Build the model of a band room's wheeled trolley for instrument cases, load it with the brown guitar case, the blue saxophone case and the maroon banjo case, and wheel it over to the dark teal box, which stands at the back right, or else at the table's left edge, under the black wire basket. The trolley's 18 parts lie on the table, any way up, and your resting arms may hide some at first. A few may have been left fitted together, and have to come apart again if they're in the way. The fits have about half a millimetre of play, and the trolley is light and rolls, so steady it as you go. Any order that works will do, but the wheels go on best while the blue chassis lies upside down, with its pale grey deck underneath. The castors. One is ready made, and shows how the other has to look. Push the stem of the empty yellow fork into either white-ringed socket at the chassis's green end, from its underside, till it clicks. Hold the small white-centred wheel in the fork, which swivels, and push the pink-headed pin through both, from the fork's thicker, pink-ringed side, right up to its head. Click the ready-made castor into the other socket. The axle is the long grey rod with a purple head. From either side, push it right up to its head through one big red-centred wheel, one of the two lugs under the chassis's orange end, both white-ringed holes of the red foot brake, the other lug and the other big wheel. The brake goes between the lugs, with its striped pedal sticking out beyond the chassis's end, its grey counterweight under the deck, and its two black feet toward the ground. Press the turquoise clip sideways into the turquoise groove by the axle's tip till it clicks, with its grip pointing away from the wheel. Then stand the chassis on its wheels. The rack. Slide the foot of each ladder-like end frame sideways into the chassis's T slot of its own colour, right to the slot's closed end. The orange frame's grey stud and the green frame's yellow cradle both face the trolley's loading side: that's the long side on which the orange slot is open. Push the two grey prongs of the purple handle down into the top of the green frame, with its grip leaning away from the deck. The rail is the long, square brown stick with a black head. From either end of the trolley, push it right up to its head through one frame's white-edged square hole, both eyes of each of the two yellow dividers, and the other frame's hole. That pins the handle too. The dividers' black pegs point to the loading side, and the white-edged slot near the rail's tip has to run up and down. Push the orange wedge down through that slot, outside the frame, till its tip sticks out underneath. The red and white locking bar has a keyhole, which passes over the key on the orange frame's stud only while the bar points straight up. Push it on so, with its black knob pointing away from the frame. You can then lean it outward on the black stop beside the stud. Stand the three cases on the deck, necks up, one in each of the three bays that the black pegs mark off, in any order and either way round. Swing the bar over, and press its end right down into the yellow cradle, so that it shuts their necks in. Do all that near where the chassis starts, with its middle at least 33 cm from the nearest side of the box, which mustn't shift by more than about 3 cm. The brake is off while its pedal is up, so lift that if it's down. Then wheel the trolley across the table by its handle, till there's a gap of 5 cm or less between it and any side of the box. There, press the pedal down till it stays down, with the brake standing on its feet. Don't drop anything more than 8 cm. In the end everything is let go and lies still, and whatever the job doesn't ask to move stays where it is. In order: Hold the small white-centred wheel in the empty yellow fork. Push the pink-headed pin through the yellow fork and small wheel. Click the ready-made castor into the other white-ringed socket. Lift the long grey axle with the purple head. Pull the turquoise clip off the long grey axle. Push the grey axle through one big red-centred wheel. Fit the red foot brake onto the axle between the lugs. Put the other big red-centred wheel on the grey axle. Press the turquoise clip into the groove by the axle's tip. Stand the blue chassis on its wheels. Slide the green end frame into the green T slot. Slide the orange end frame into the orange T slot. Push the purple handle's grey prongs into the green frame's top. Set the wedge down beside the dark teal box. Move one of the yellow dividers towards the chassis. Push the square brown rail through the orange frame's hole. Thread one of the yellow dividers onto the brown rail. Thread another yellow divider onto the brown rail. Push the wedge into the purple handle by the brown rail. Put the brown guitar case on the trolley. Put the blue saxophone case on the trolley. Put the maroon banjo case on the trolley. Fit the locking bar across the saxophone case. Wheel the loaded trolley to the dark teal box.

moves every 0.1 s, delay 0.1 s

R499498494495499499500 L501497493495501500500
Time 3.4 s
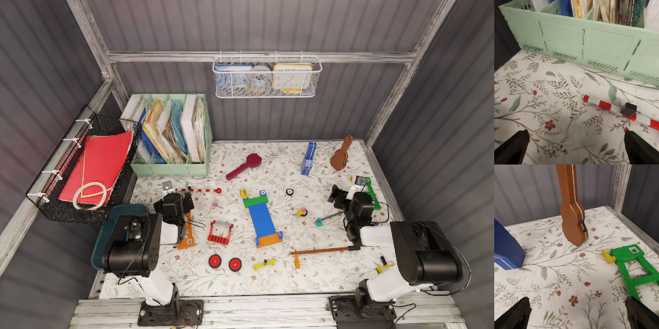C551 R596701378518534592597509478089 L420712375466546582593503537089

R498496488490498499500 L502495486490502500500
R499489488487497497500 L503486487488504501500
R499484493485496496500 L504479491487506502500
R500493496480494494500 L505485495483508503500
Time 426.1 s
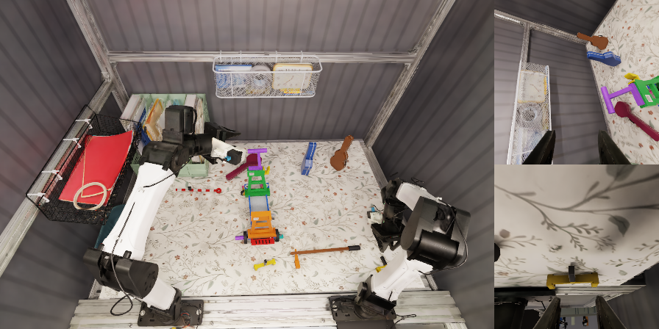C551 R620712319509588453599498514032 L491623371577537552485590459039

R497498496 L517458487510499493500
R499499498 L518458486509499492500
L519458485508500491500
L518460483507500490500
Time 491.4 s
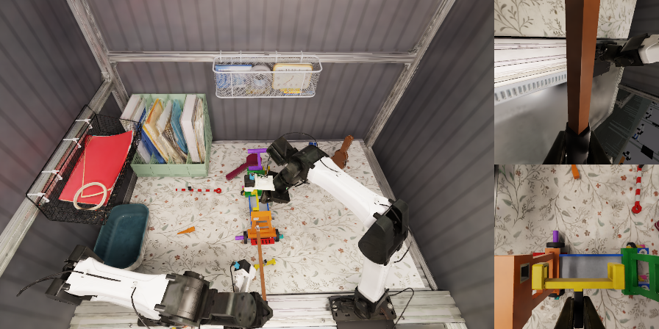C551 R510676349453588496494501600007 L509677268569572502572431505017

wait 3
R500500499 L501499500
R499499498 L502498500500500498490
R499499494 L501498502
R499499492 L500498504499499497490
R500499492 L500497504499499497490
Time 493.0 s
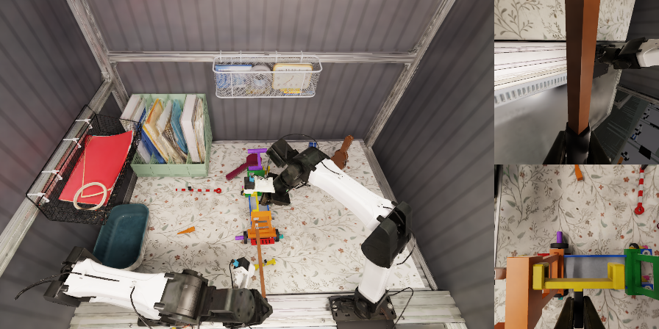C551 R509675347453588496494501600007 L509677270570571503571430506017

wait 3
L499500501
L499501502
L499501504501500501490
L499502505
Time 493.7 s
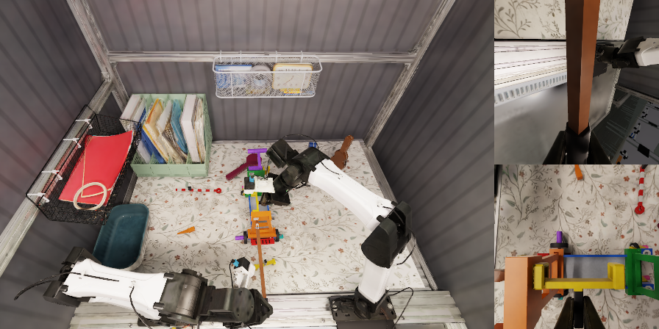C551 R509676347453588496494501600007 L510676270571571503570429506017

L500501506
L499501506
L499501506
L499501505
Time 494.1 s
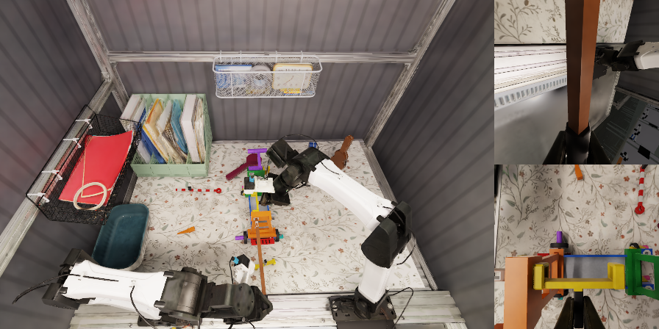C551 R509676347453588496494501600007 L510676272571571503571429506017

L499501505
L499501505
L498501506501500500490
L498501507
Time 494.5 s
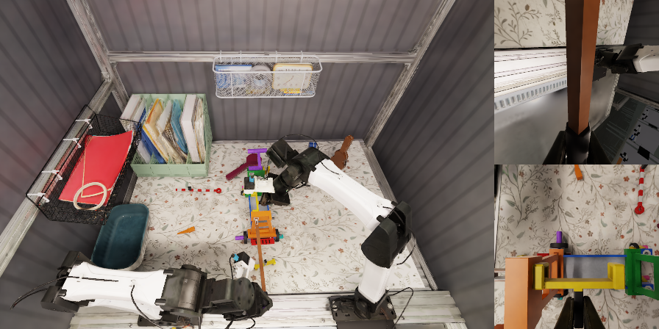C551 R509676347453588496494501600007 L510677274570571504571429506017

L499501505
L500500503
hold
hold
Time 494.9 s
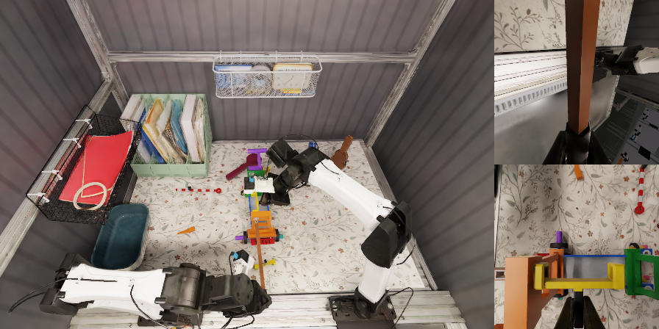C551 R509676347453588496494501600007 L509677275571571504571429506017

hold
L500500502
L500500503
L500500505
L499500507
L499500507
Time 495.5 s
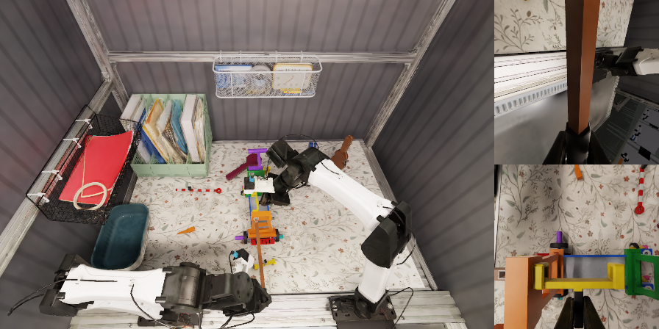C551 R509676347453588496494501600007 L509677276570571504571429506017

L499500507
L499499506
L499500507
L499500508
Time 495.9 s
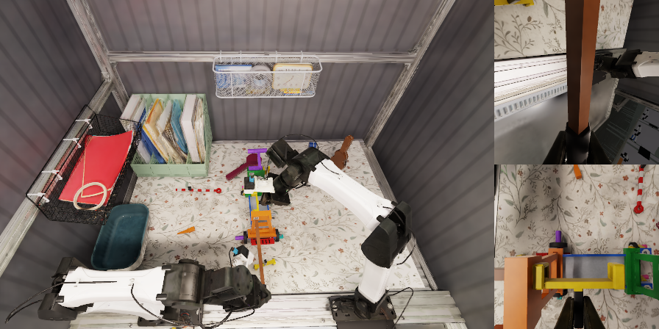C551 R510676347454589497494500600007 L509677278571571504570429506017

L499500509
R499500498 L499500507
L499500504
L500500501
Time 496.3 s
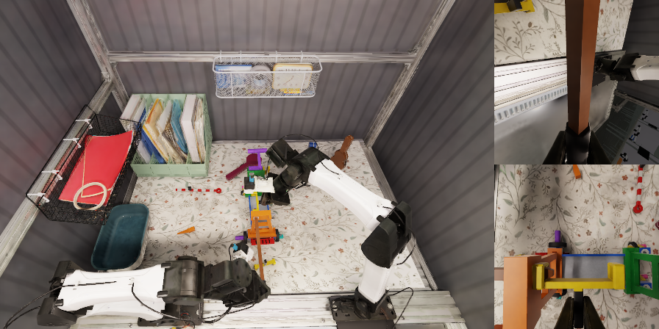C551 R510676347454589497494500600007 L509677280571570504570429506017

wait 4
L499500501501501501490
L498500501501504501490
L498500508501504501490
L498499514501504500490
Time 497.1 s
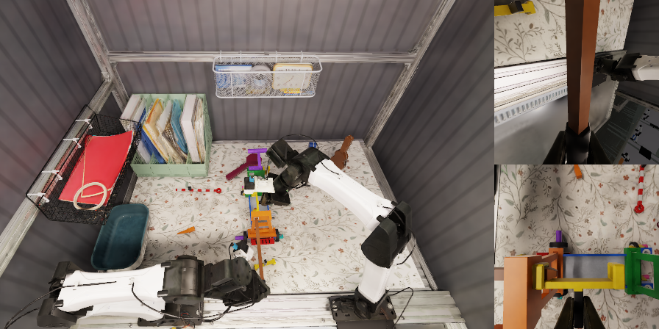C551 R510676347454588496494501600007 L508677282570571504571430504017

L499498518500503499490
L499498519500503499490
L500498513
L501498510500502500490
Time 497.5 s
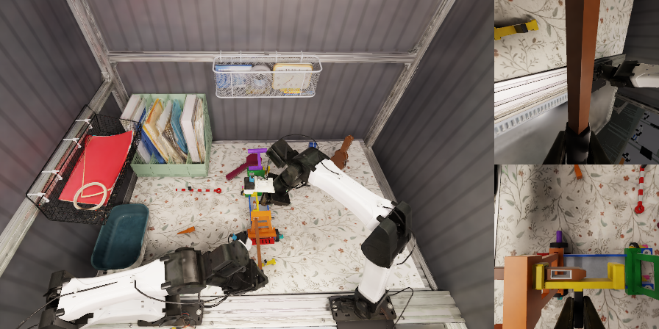C551 R509676347453588496494501600007 L508677288571571504571429504017

L501497508499501500490
L501496510499499500490
L501496508
L501496506
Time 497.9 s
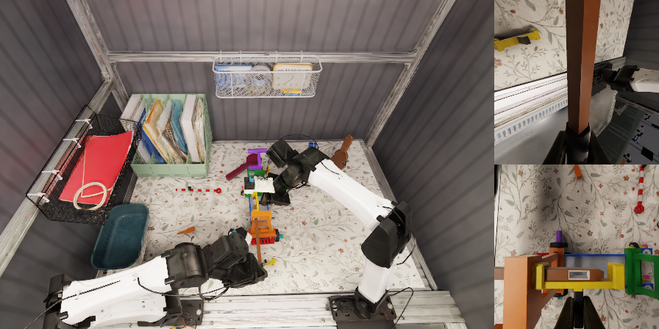C551 R510676347453588497494501600007 L507678291570571504571430503017

L501497506
L501497508
L500497509499499500490
L500497507
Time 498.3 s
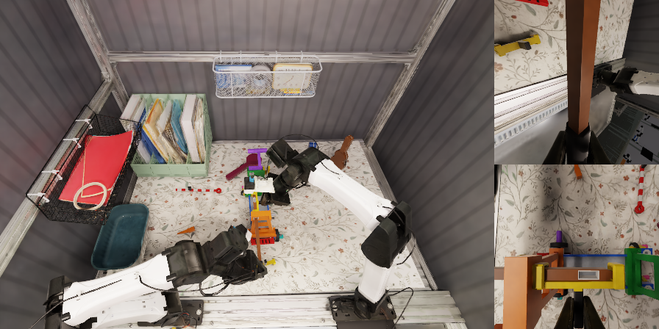C551 R509676347453588496494501600007 L507678294570571504571429503017

L501497504
L501497502
L501497502
L501497502
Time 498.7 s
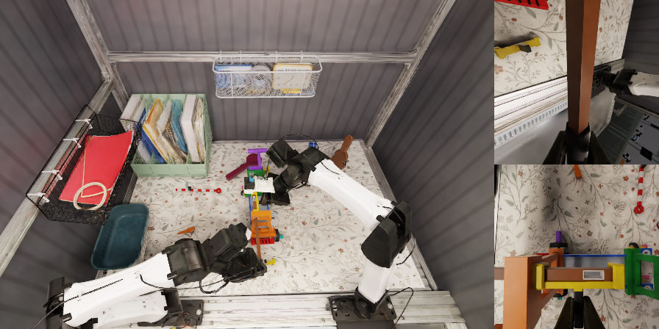C551 R509676347453588497494501600007 L507677294571571504571429504017

L501497502
L501497502
L501498502
L501498501
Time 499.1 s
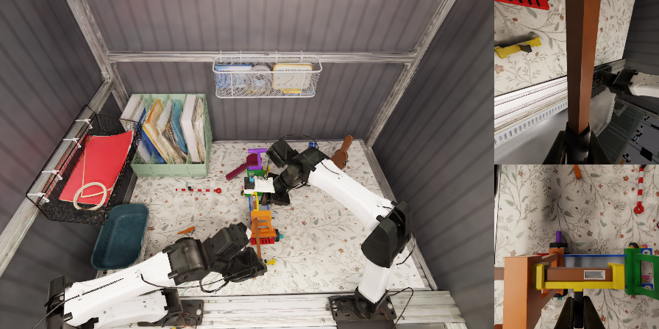C551 R509676347453588497494501600007 L507677294570571503571430504017

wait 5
R500499500500500500524
R500499500500500500524
R500500501501500499518
R503501506503501498500
